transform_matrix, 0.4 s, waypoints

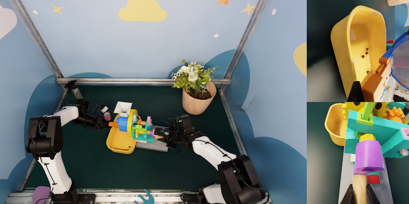R 283 -100 109, 29 72 -62, 95 -16 26, 21. L 371 188 75, 6 -80 -60, -25 -60 76, 0. Camera -117 -63 898, 63 0 -77, 0 -100 0
right matrix: -0.090 0.952 0.292 0.283 0.671 -0.159 0.724 -0.100 0.736 0.261 -0.625 0.109; gripper: 0.021
left matrix: 0.966 -0.253 0.056 0.371 -0.110 -0.596 -0.796 0.188 0.235 0.762 -0.603 0.075; gripper: 0.000

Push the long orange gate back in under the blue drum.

right gripper: 0.000
left matrix: 0.959 -0.276 0.060 0.375 -0.118 -0.585 -0.802 0.196 0.256 0.763 -0.594 0.081
